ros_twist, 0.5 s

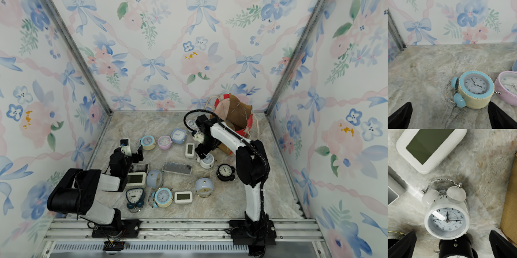R 353 -115 92, 3 2 -100, 70 -72 1, 91. L 376 298 105, 96 3 -27, 2 -100 -4, 92. Camera -120 -42 884, 63 0 -78, 0 -100 0

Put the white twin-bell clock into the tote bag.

right_twist: {linear: {x: 0.001, y: 0.000, z: 0.000}, angular: {x: -0.01, y: 0.00, z: 0.00}}
right_gripper: {position: 0.092}
left_twist: {linear: {x: 0.000, y: 0.000, z: 0.000}, angular: {x: 0.00, y: 0.00, z: 0.00}}
left_gripper: {position: 0.092}
